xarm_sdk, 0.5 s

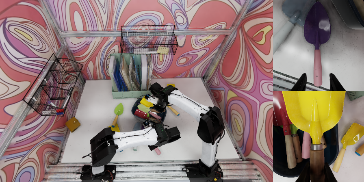R 354 -81 117, 22 -1 -97, 79 -58 19, 21. L 144 -24 92, 26 3 -97, 46 -88 10, 38. Camera -102 69 872, 63 1 -78, -1 -100 -2
right.set_servo_cartesian([353.9, -80.7, 117.0, 169.0, -6.8, 55.2])
right.set_gripper_position(185)
left.set_servo_cartesian([143.8, -23.6, 91.5, 174.2, -14.0, 29.0])
left.set_gripper_position(332)

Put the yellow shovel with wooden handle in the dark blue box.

right.set_servo_cartesian([361.3, -65.4, 113.5, 169.6, -8.9, 58.1])
right.set_gripper_position(41)
left.set_gripper_position(343)
